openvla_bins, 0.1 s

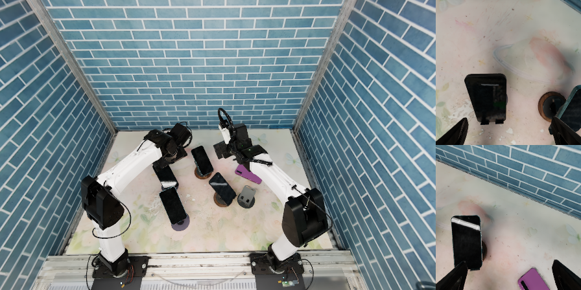R 35 -7 863, -32 -17 93, 88 -41 23, 93. L -219 64 851, -25 26 93, 82 -46 35, 92. Camera 884, -1 -65 -76

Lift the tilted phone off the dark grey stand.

128 128 128 128 128 128 255 127 131 129 127 128 129 255
